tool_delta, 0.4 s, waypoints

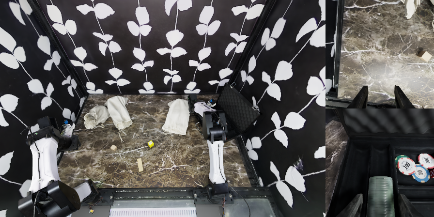R 330 837 636, 72 64 29, 39 -2 -92, 51. L -449 705 326, -5 95 32, 99 0 15, 40. Camera 877, 1 77 63, 100 -1 0

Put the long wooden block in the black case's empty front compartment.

R513512445504492493501 L500500500500500500501
